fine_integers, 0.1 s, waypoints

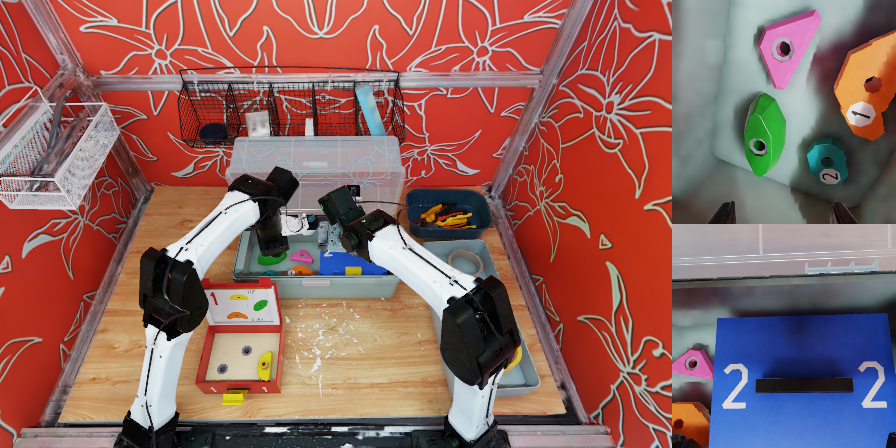R 417 -83 178, 62 3 -78, -2 -100 -5, 95. L 436 106 123, 22 4 -97, -94 -27 -22, 50. Camera -132 -56 877, 64 1 -76, 0 -100 -1
41652,-8266,17836,-29261,486,-10260,9499,43592,10583,12289,-23727,17864,-2339,4953

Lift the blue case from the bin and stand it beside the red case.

43451,-9269,13036,-29685,44,-10369,9566,41593,11086,11289,-23825,17800,-2056,4988
